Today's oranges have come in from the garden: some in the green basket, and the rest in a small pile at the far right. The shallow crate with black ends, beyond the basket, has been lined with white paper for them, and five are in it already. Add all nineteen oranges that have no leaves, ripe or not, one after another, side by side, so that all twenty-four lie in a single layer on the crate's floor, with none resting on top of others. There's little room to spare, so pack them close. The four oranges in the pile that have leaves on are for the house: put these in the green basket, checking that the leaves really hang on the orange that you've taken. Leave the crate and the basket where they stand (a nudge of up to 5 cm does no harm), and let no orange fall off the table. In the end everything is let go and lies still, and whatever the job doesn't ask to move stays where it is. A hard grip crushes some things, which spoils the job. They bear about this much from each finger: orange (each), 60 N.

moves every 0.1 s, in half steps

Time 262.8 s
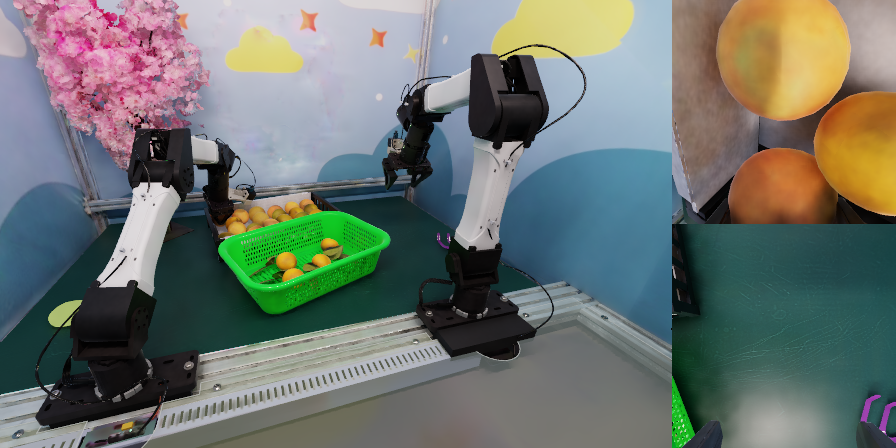C523 R545563465488591539596501529074 L404594480472588539550548428054

L506498500
L504498501
L505498503
L505498503
L505498503
L505498503
L505498503
L503498503
L497498511503502495500
L489498520504502491500
L485504521504502491500
L473518522
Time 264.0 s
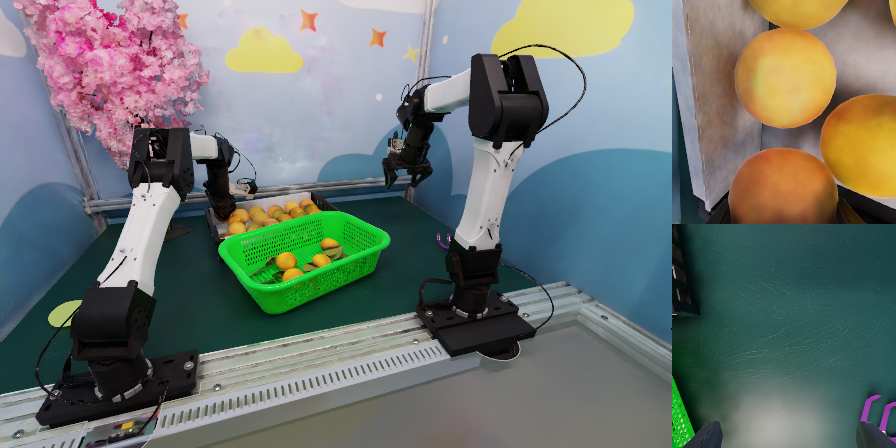C523 R545563465488591539596501529074 L408591481480589541551545427054

L461538517501496504500
L458548514500494508500
L460548514498494509500
L462548513499496511500
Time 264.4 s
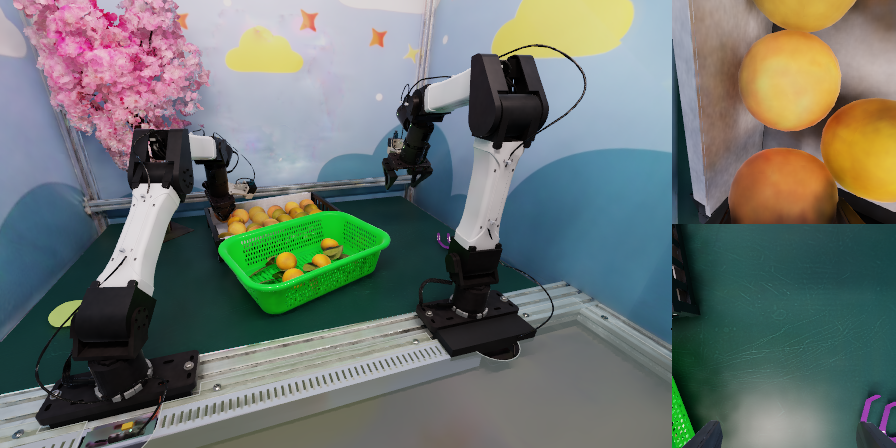C523 R545563465488591539596501529074 L407592481481589541552544427054

L462544511499494511514
L465540510499496511514
L465538510501496510509
L467538508499496511500
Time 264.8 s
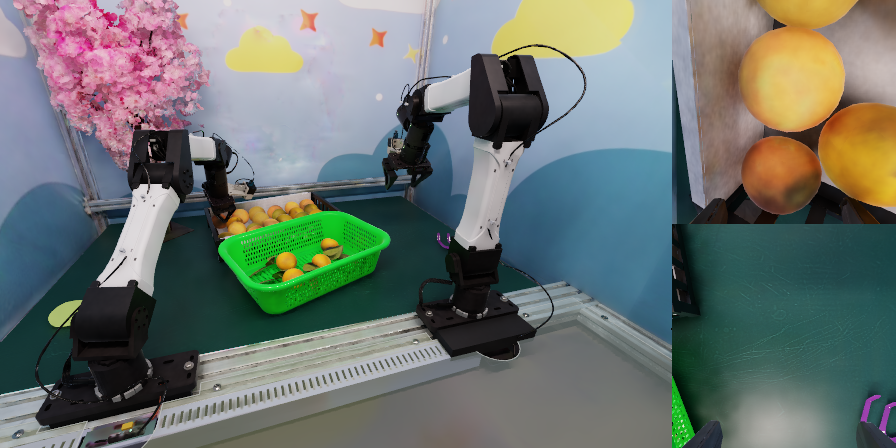C523 R545563465488591539596501529074 L407592482481589541552544427066

L467536508499496511500
L470534505498494509500
L480520495498496507500
L496504485
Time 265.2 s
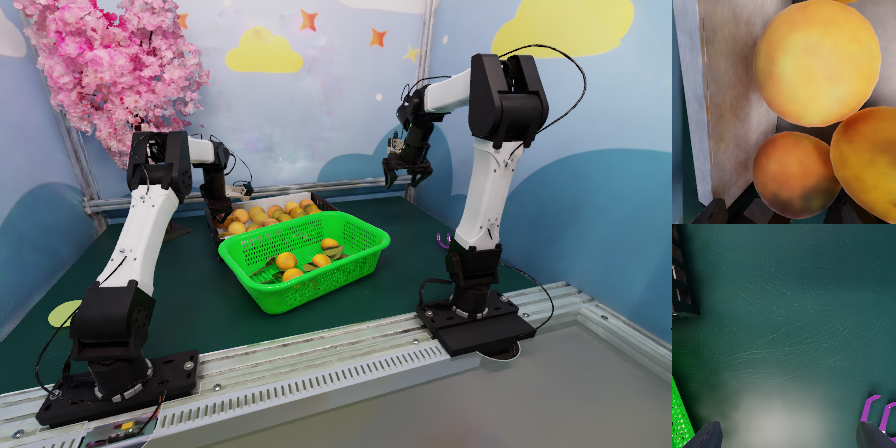C523 R545563465488591539596501529074 L403594483477588542552547429066

L510472470
L523438458
L531416447500492494500
L530390445507484490500
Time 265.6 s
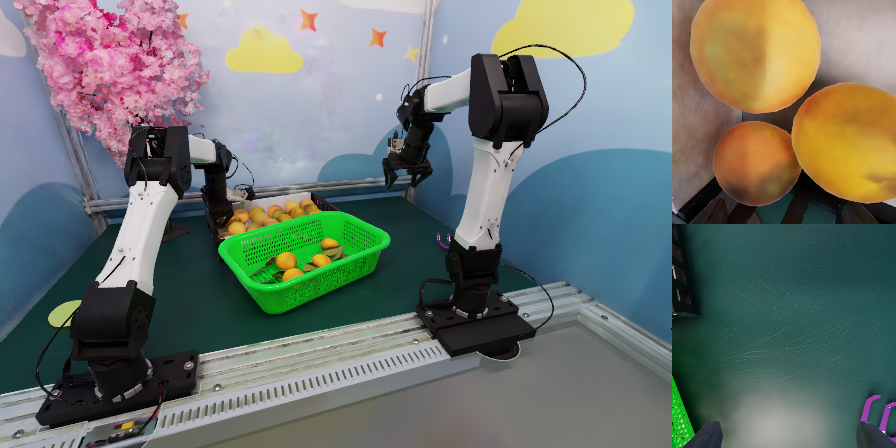C523 R545563465488591539596501529074 L406594476478591536552542426066

L521372442516472485509
L511370436520464484509
L508386427521460479506
L507404423521456477500
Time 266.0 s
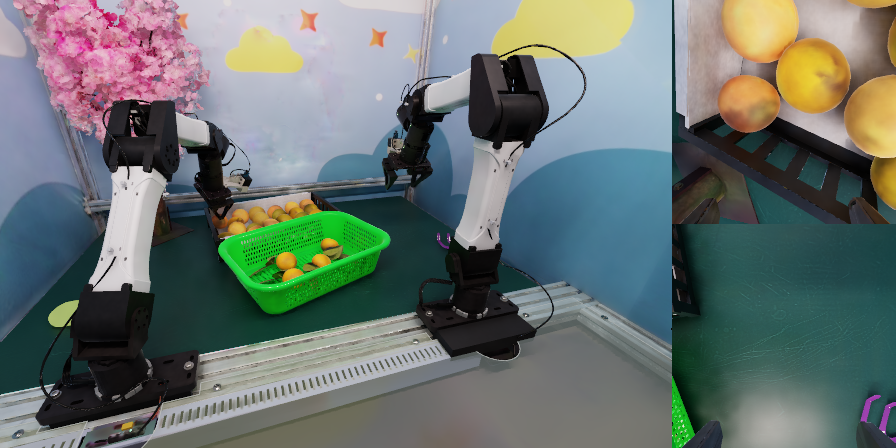C523 R545563465488591539596501529074 L409582465480591536566540436075

L507418423520454475500
L506422427524452474500
L504424428525450472500
L500424427527448471500
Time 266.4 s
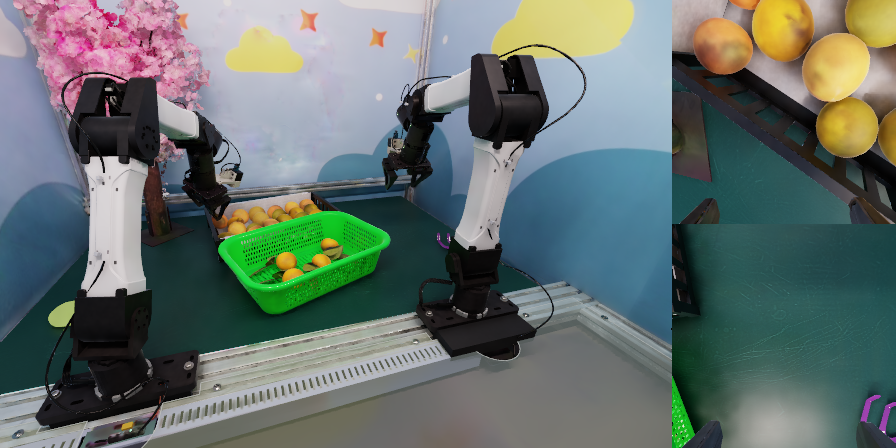C523 R545563465488591539596501529074 L411578450483593534582532452075

L496426428527446471500
L493430427527446471500
L489436426525444472500
L485440425523446472500
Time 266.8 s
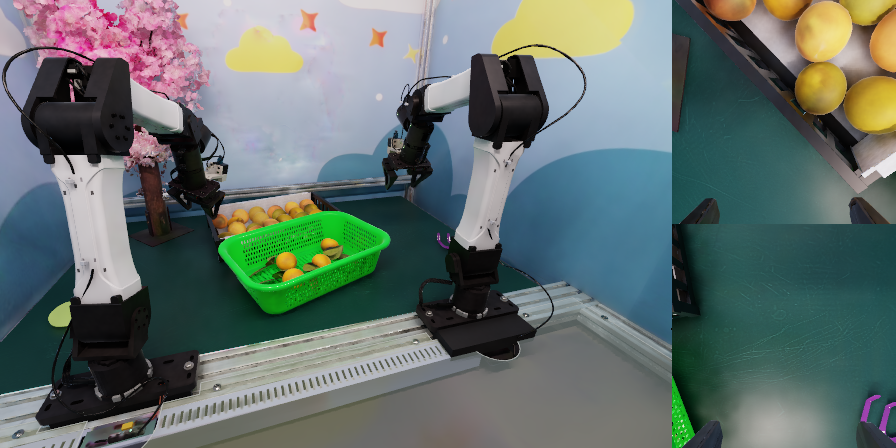C523 R545563465488591539596501529074 L411573437487592536594523475075

L485444425521448473500
L483446421519448474500
L482450424518452476500
L482454430515458479500
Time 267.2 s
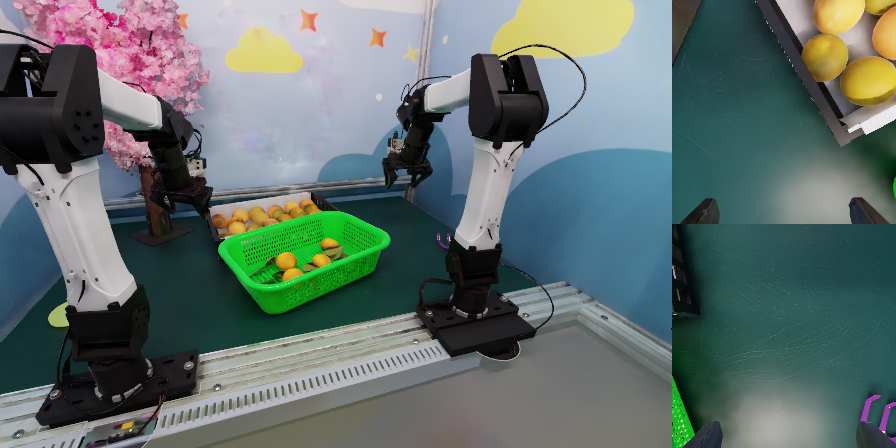C523 R545563465488591539596501529074 L409569425490592539599511498075

L485460440511466482500
L485468448509474487500
L487472454507478490500
L488474458506482492500
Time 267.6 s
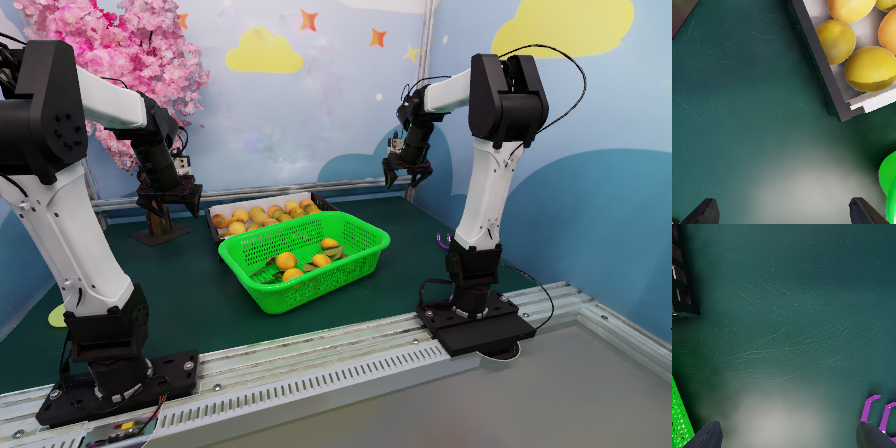C523 R545563465488591539596501529074 L408567417492592539599504510075

L487472464507484494500
L489472468507486496500
L490474472508488498500
L488476472508490498500
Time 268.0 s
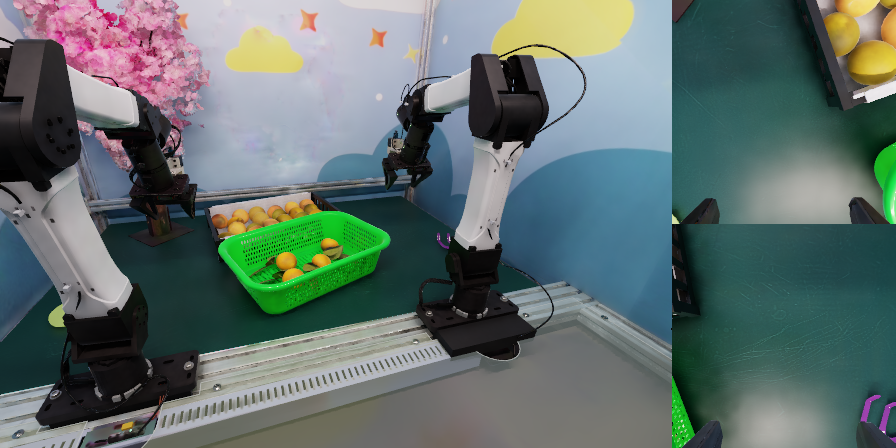C523 R545563465488591539596501529074 L407566414493592540599501514075

L486476473506490498500
L486476475506490498500
L490476480506492500500
L493478483506492500500
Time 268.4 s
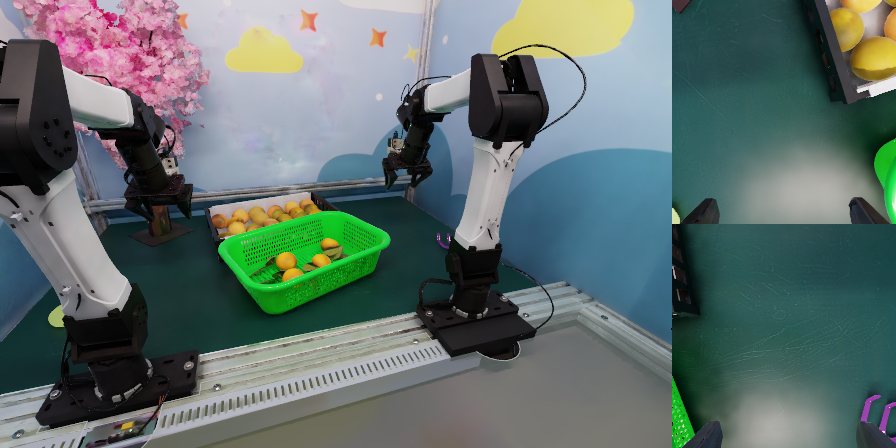C523 R545563465488591539596501529074 L406566412494592540599499516075

L492478488507494502500
L492478488507494502500
L493478490507494502500
L491476490507494502500
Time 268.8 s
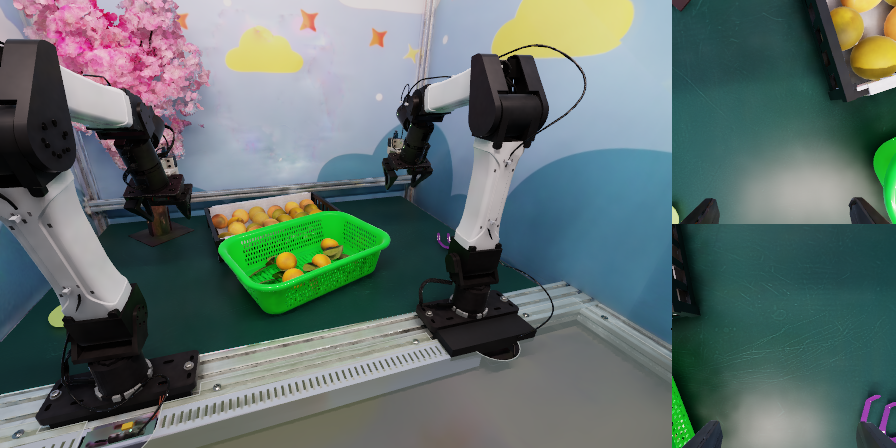C523 R545563465488591539596501529074 L406565411494591541599499517075

L491480492505494503500
L494488495
L498496499
hold
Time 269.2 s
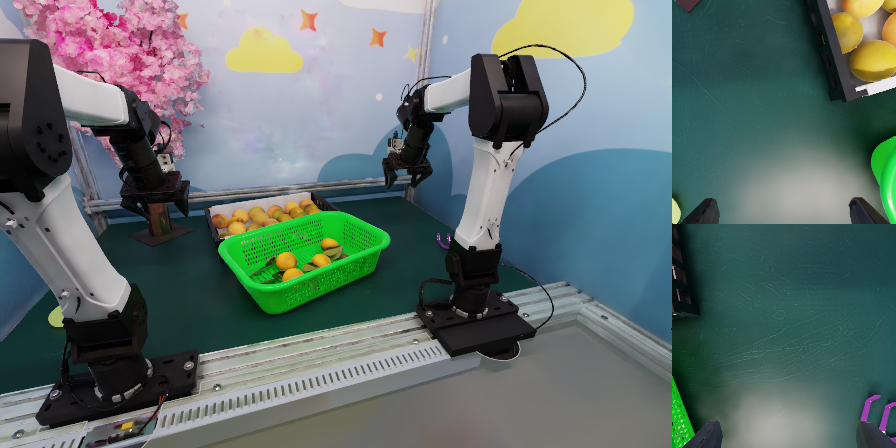C523 R545563465488591539596501529074 L406563410493591542598499519075

L497496503
L497496503
L499496502
L499496504
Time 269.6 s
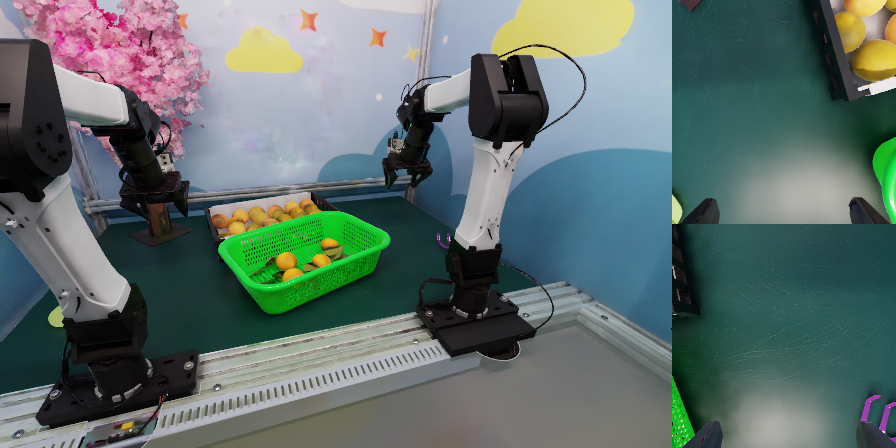C523 R545563465488591539596501529074 L405564410493591541598499519075

L499496504
L499496502
L499496504
L501498504
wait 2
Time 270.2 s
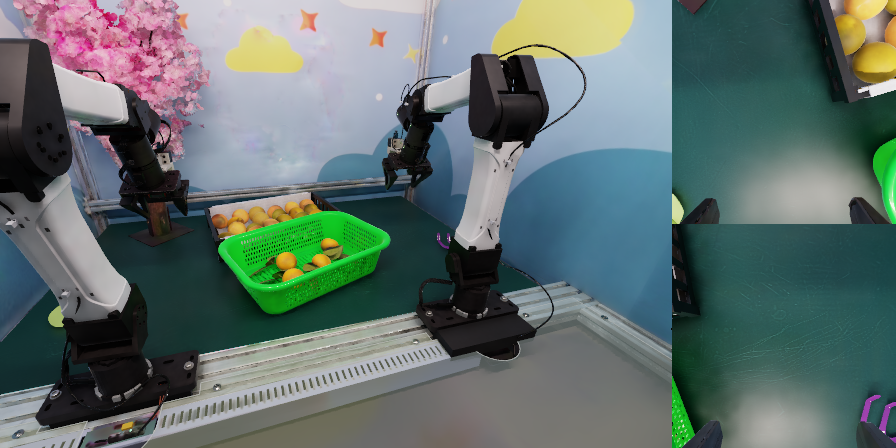C523 R545563465488591539596501529074 L405563410492591542598499520075

hold
hold
hold
hold
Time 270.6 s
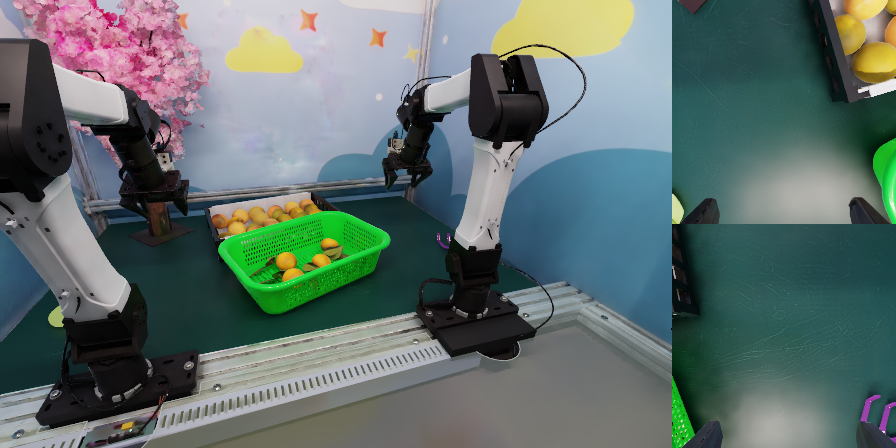C523 R545563465488591539596501529074 L405563410492591542598499520075

hold
hold
hold
hold
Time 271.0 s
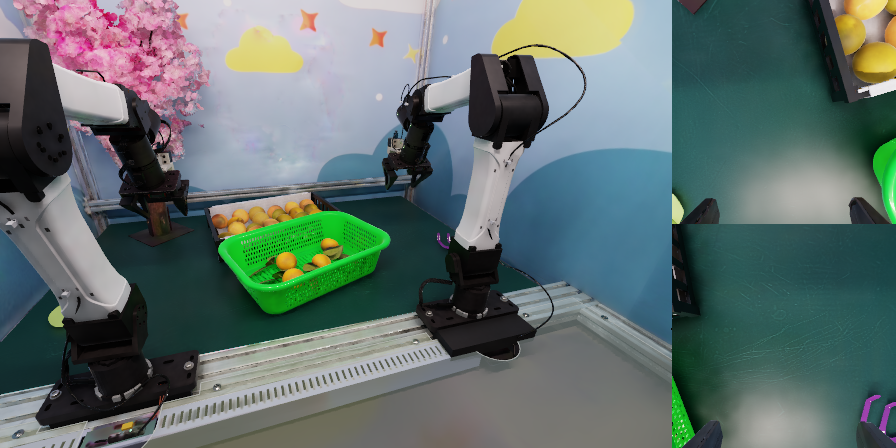C523 R545563465488591539596501529074 L405563410492591542598499520075

hold
hold
hold
hold
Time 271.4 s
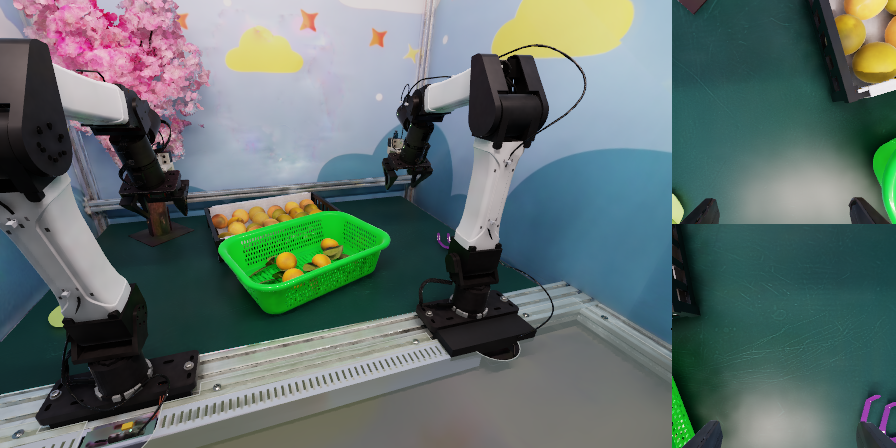C523 R545563465488591539596501529074 L405563410492591542598499520075

done
